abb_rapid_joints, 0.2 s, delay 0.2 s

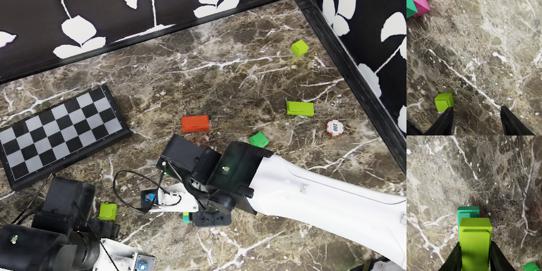R joints 42 99 74 -54 -4 -33, 260 -61 99, 10 18 -98, 96 -28 4, 31. L joints -32 91 65 -57 8 91, 241 126 94, 1 -19 -98, -84 54 -11, 56. Camera 132 -15 763, 36 -14 -92, -35 -94 0
T_ROB_R: MoveAbsJ [42.4,98.7,74.4,-54.4,-3.7,-33.0], vmax, fine, tool0;
T_ROB_R: g_MoveTo 30.6;
T_ROB_L: MoveAbsJ [-32.1,91.3,65.0,-57.5,8.3,91.1], vmax, fine, tool0;
T_ROB_L: g_MoveTo 55.9;

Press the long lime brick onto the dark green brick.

T_ROB_R: MoveAbsJ [43.1,100.1,76.1,-56.7,-3.7,-32.5], vmax, fine, tool0;
T_ROB_R: g_MoveTo 0.0;
T_ROB_L: g_MoveTo 54.5;
